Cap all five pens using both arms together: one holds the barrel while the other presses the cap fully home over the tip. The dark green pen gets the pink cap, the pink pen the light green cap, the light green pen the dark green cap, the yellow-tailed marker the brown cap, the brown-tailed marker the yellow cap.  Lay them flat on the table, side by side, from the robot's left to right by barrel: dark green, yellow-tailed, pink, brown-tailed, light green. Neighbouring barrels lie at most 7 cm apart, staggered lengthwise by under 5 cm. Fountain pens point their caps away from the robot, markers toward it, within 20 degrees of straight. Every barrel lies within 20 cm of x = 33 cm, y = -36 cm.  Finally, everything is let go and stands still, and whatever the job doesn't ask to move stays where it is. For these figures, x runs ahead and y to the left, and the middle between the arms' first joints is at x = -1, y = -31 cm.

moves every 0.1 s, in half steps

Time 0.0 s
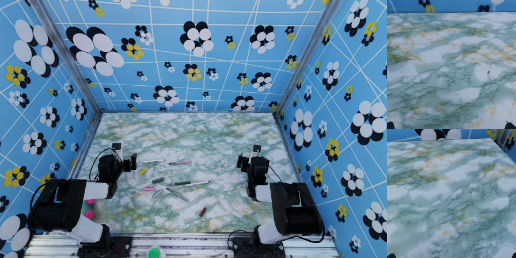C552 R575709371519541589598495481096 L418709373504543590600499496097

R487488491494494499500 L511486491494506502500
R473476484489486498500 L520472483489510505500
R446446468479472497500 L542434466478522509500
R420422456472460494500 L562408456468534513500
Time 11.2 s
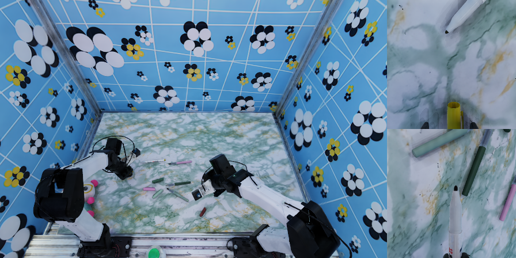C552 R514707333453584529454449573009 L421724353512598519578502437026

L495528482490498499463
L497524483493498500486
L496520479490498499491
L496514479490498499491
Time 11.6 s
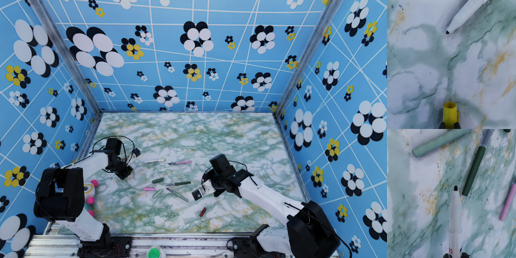C552 R514707333453584529454449573009 L421724353512597519578502437010

L496510479491498501491
L496486479491498501491
L496462479491498501491
L522434467489502493491
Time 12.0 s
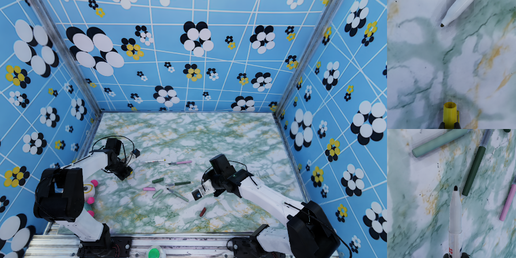C552 R514707333453584529454449573009 L421723351513598515578500437010

L549408462489508486491
L593414448486514474491
L628436429478518464491
L645462411467520459491
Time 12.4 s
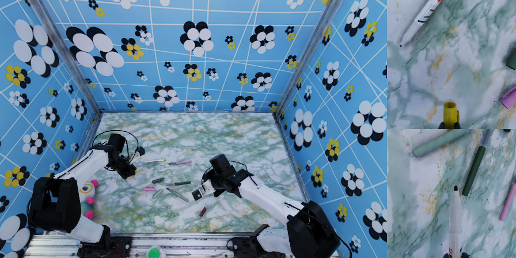C552 R514707333453584529454449573009 L434712346524597509571489430010

L647470407463516460491
L646468413461514461491
L649466418459514462491
L649466422455512467491
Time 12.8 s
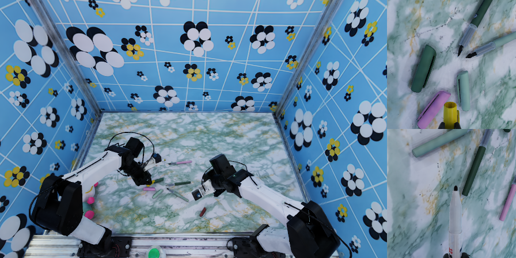C552 R514707333453584529454449573009 L456709333540591490558466426010

L648472420450512470491
L645476423449510475491
L639474424448510478491
L622474439453508482491
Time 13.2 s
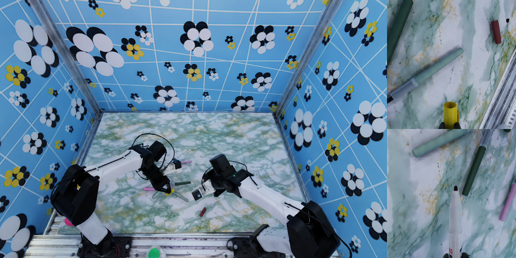C552 R514707333454584529454450573009 L479707323547581467545445429010

L608474453458504486491
L580478473467500493491
L561480488476498496491
L534484490483498499491
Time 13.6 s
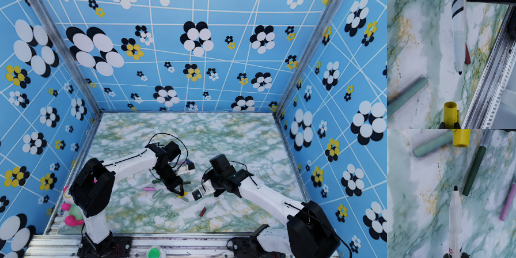C552 R514707333454584529454450573009 L491706321550575457540436435010

L517488489486498500491
L506490484487498501491
L505492485488498500491
L506492487489498502491
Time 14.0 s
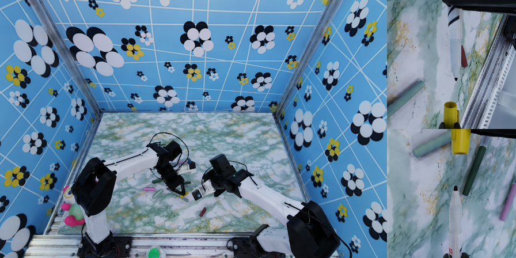C552 R514707333454584529454450573009 L492705320551574456541434437010

L506492487491500501491
L505494490491500501491
L503496493
L502498496
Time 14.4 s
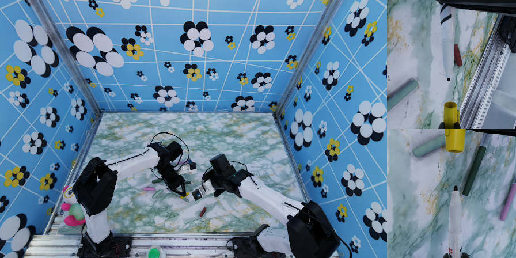C552 R514707333454584529454450573009 L493704319550572453541432439010

hold
hold
hold
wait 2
R494498494498500504491 L505498504499496498491
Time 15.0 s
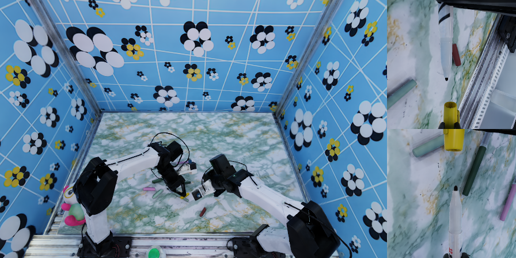C552 R514707333454584529454450573009 L493704319550572452541431440010

R488496489494498506491 L513496509496490498491
R488496489494496506491 L513496509498490497491
R489496490495496508491 L510496508500494496491
R490496492497498507491 L509498506
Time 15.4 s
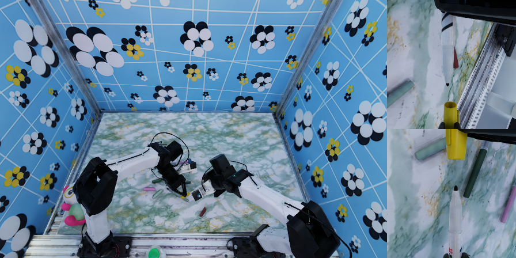C552 R513707333453584527454450573009 L494704319552571452544430443010

R490496495496498505491 L506500506
R491496494 L505500504
R492496495 L503500505
R490494495499498506491 L505500504502498499491
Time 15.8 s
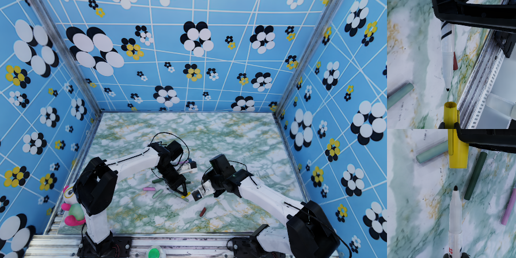C552 R513707332452584526454450574009 L494703320553571453543430443010

R491494496 L504498502499496498491
R488494496499496506491 L506498501497494499491
R488492496500496507491 L507496500494494499491
R485490495500494507491 L507496500494492499491
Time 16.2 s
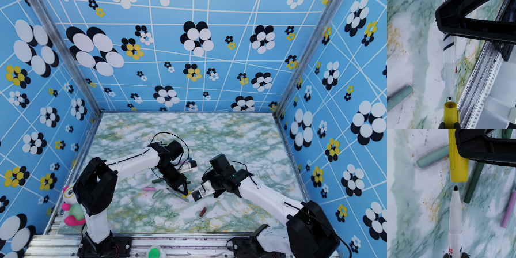C552 R512707332450583525454450574009 L495703320554570454545429445010

R484490494500492507491 L509494499493492500491
R487492494500494507491 L517494508493494500491
R490494495500494504491 L526496514496496500491
R492494498 L531498523
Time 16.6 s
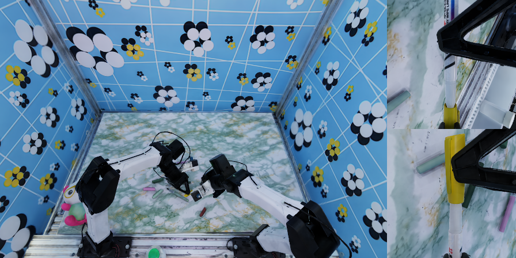C552 R511707331448582523454450573009 L498703322555569453546428448010

R494494499 L531500523499500498491
R494496499 L527498523502502496491
R493494500 L527498528505502492491
R494494502 L529498531508504490491
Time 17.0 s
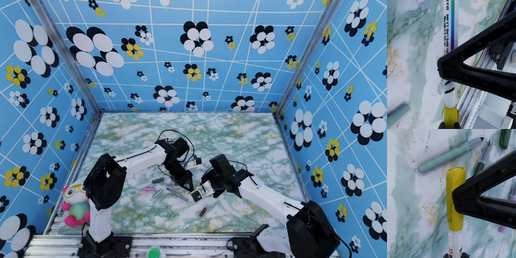C552 R511707331448582524453450573009 L501704324555568452546427449010

R493494500 L533498538511504488491
R492494498 L537496540513504487491
R487492494500496504491 L538496542514502484491
R484492494502494506491 L536494539513500487491
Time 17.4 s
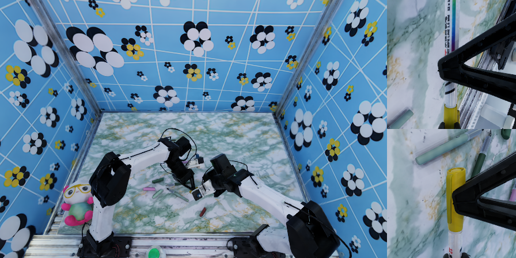C552 R513707332451583526455450574009 L503704325554568450544427447010

R480492491500492507491 L532492536513498487491
R480490491500490507491 L530492533513498487491
R480490491500490507491 L529492531513496487491
R480490491501490509491 L528492532513496487491
R480490491500490507491 L528492532513496487491
R480490491500490507491 L529492531513496487491
R480490491500490507491 L529492531513496487491
R480490491501490509491 L528492532513496487491
R480490491500492507491 L528492532513496487491
R480490491500490507491 L515492519511496491491
R480490491500492507491 L502490506508494495491
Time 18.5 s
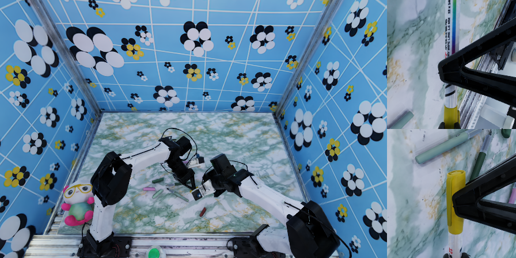C552 R513707332451583526455451574009 L503704326553568449544427448010

R480490491500492507491 L489490493503492498491
R481490493501492509491 L478488483503490501491
R488490500502496506491 L477488486506492501491
R498492508 L477490491507494500491
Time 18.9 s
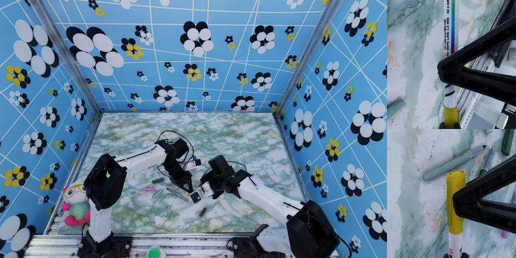C552 R510707329446582520453451573009 L500703322554567450548426453010

R505494516507502500491 L485494498509498499491
R509496518506506498491 L489496502511502498491
R512498519506508498491 L490498504511504498491
R511498517505506497491 L490498504511504498491
R508498516505506497491 L490498504511504498491
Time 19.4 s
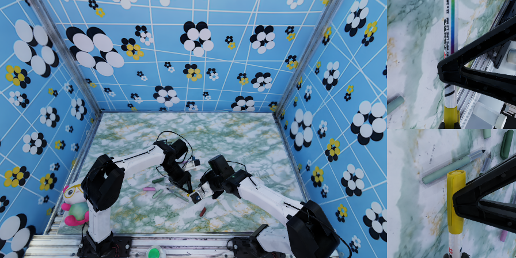C552 R509706329445581520452450572009 L500703322555567450549426454010

R507498515505506497491 L489498502511504498491
R507498512505506497491 L491498501511504498491
R508500509503506498491 L492500498508504497491
R509502506501506497491 L493500497504504500491
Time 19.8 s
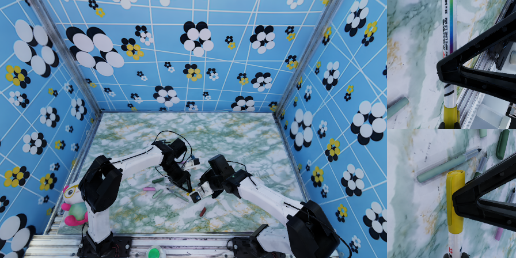C552 R509706330445581522452448571009 L500703323556569453547427450010

R509502504500506496491 L495500496
R509502504498506497491 L495500496
R508502502498506497491 L494500494
R508504502 L496500493
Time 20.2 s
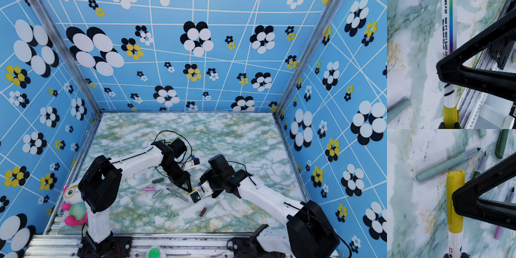C552 R509706330445581522452448571009 L499703323556569454546428448010

R508504502 L496498493
R507504500 L496500493
R507504500 L496500493
R507504500 L496500493
R507504500 L496500493
R506504501 L496500493
R506504501 L496498493
R504504500 L496500493
R504504500 L496500493
R504504500 L497500495
R504504500 L497500495
R503502501502502499524 L497500495
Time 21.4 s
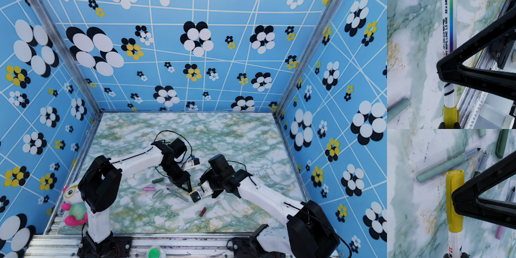C552 R509706330445581522453449572011 L499703323556569454546428448010

R503502501502502499524 L497500495
R502502499502498499518
R487502482498488501500 L514498515507498493491
R504484481498486504500 L518498522511498491491
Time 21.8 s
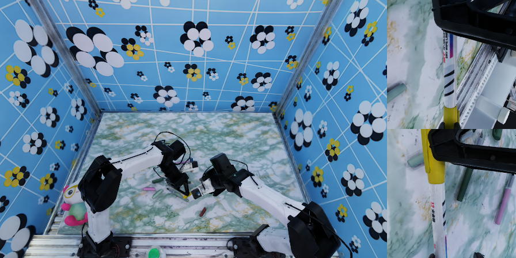C552 R512706333449582527457449574031 L497703319552569449550427453010

R527466483499486503500 L518498522511498491491
R556462502486510504500 L517498520511500491491
R575468521474534504500 L516498518509500492491
R570494529457564506500 L499498510509496506491
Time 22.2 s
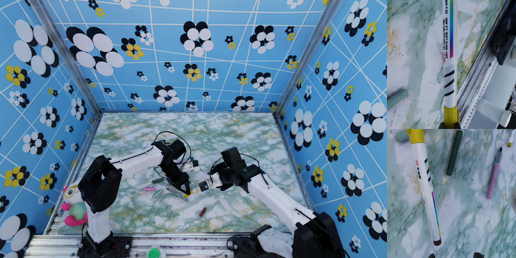C552 R522699339452581533469449580031 L498703321554569451548428451010

R560516524444584509500 L485498502506490520491
R549530526439600512500 L485504502513476551491
R548534531439612512500 L490510504519462575491
R551530539445622514500 L512520511531444590491
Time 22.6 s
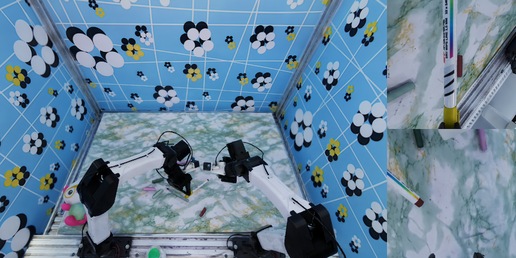C552 R531701345464587533516471594031 L499703320542582461566443451010

R553530542449626513500 L523526526542428592491
R552532541455628514500 L535542540554412582491
R552532541459630514500 L540560553560402573491
R546534535465618512500 L542578559559408555491
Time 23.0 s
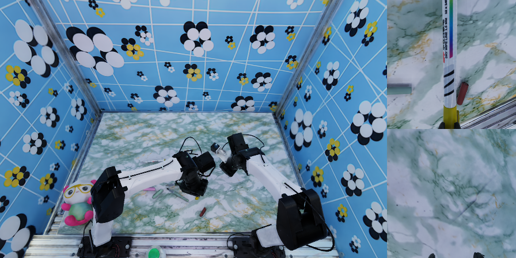C552 R539704354481592533572490569031 L510706320518598493593481468010

R539532532471606511500 L551578565561416540491
R529538520478580507500 L538576564551436525491
R518540510483558506500 L534572561542452514491
R510534501488534503500 L518562550529468508491
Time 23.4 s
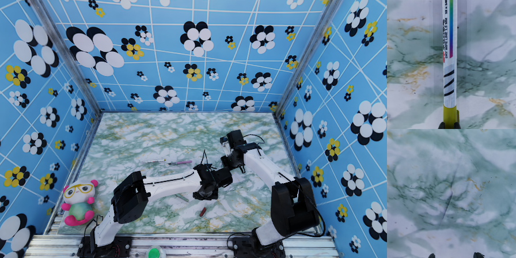C552 R543707357490595531593498536031 L517717324504599516600497493010

R504522500492518503500 L511554540520480506491
R500516500496506500500 L505538530515488505491
R497514499 L501528523510492505491
R496516498 L497524518509494506491
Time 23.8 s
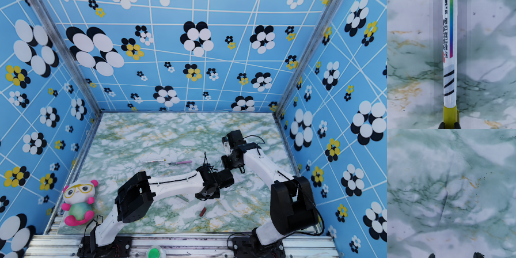C552 R544708358492595530595499530031 L519720327505598520600495498010

R496516498 L492526514506496510491
R496514498 L491526515506496510491
R498510497 L490526514506498510491
R498506497 L493526511505498508491
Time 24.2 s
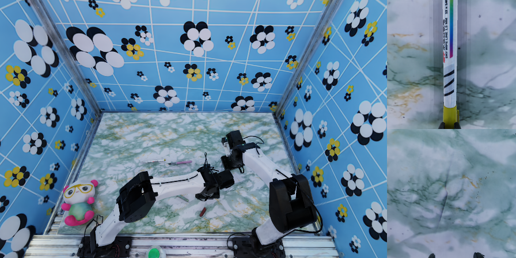C552 R544710358492595529595499530031 L518722328502598522600498499010

R498502497 L496522509503498505491
R498502497 L500512507504498502519
R498502497 L500506504503500501519
R498502497 L499498503503500501515
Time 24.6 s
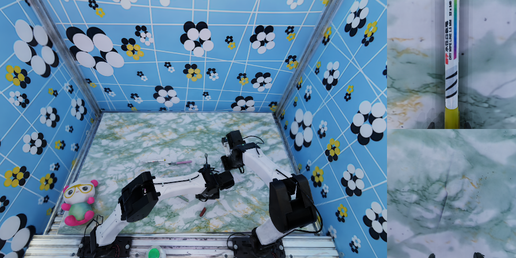C552 R544710358492595529595499530031 L518724329501597523600499500027

L498494501
L498466501
L497438499
L469420508497518507500
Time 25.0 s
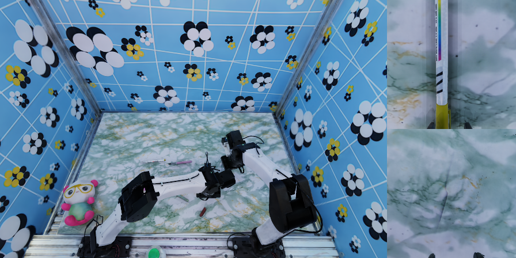C552 R544710358492595529595499530031 L519720330502597524600498499028

L434414511492534514500
L389430518488558522500
L361444527482576523500
L346468529479590523514
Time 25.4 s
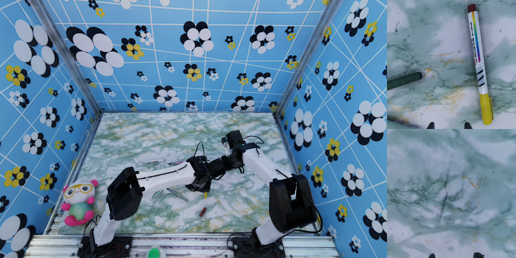C552 R544710358492595529595499530031 L505712334498598520597507476031

L351484526475598520514
L361492519475606513507
L371492520477608508500
L377492519478608499500
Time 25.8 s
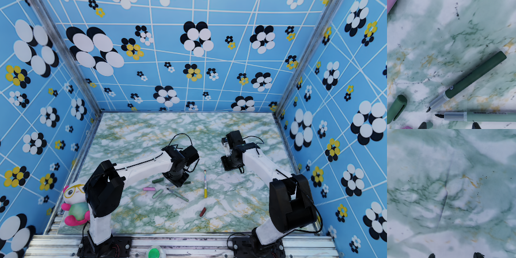C552 R544710358492595529595499530031 L479713339492599508577511437041

L386492522480606494500
L405500518482598490500
L421506514485588488500
L456516504490568488500
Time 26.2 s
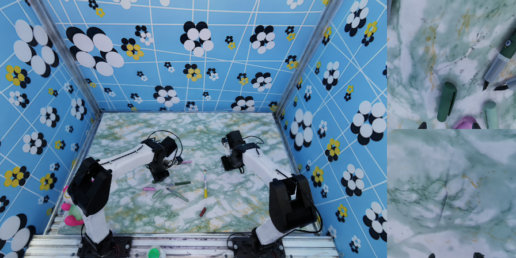C552 R544710358492595529595499530031 L461715344494600501546504411041

L481520496494548487500
L501510494499532487500
L507500493500518488500
L508492495500512488500
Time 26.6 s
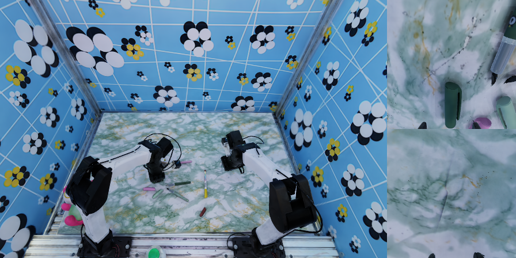C552 R544710358492595529595499530031 L459718344495600501533502406041

L507490493498506489500
L506490491498506489500
L505490490496504490500
L502490492497502492500
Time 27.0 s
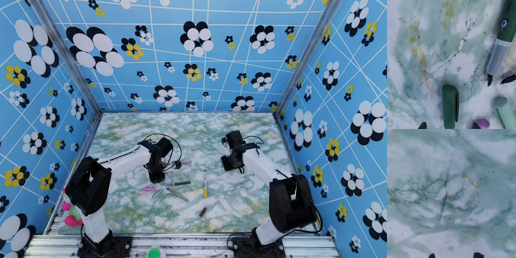C552 R544710358492595529595499530031 L460718344498600500530501405041

L501492494
L498496497
hold
hold
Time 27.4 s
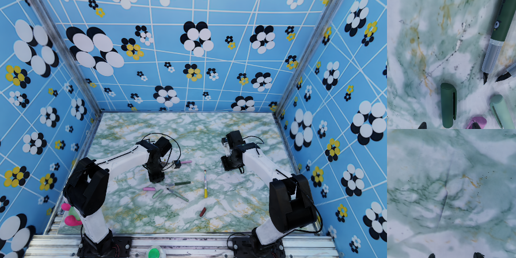C552 R544710358492595529595499530031 L460717343500600500530500405041

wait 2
L501516502
L501532502
L501544502
L503550505
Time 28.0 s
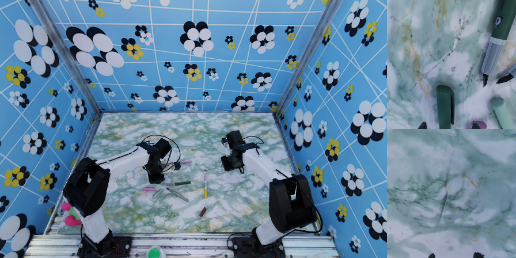C552 R544710358492595529595499530031 L460719342500600500530500405041

L504548507
L504546507
L503540505
L503538505
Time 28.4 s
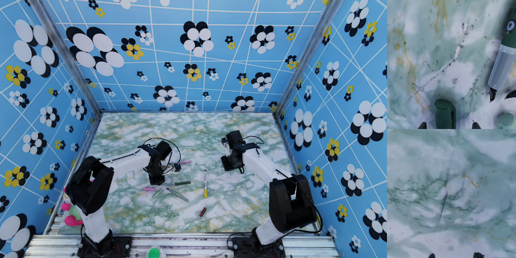C552 R544710358492595529595499530031 L460724343501600500530500405041

L502530503
L502526503
L499520503
L498520501
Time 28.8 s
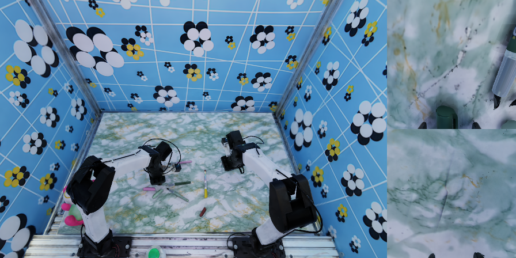C552 R544710358492595529595499530031 L460725343501600501530501405041

L498520501
L498520501
L499516498498500504460
L500510500499500503460
